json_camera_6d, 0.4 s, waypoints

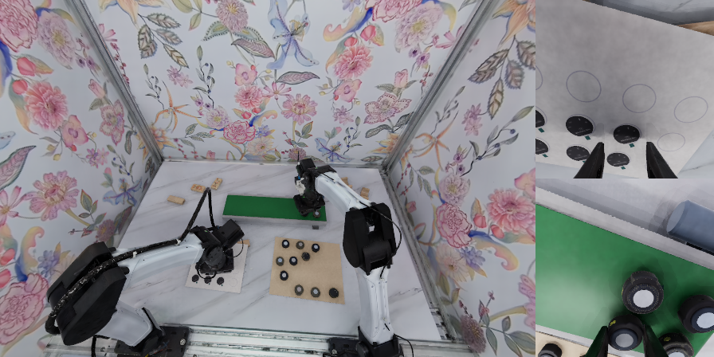R 148 128 876, -4 56 82, 96 -21 19, 29. L -158 306 761, 0 58 82, 99 -10 7, 37. Camera 809, -1 -65 -76
{"right": {"position": [0.148, 0.128, 0.876], "rotation": [-0.283, -0.797, 0.533, 0.958, -0.212, 0.190], "gripper": 0.029}, "left": {"position": [-0.158, 0.306, 0.761], "rotation": [-0.126, -0.810, 0.573, 0.992, -0.102, 0.074], "gripper": 0.037}}

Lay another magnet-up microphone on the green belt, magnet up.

{"right": {"position": [0.148, 0.122, 0.869], "rotation": [-0.267, -0.818, 0.510, 0.963, -0.202, 0.181], "gripper": 0.040}, "left": {"position": [-0.157, 0.307, 0.765], "rotation": [-0.125, -0.809, 0.574, 0.992, -0.104, 0.070], "gripper": 0.037}}
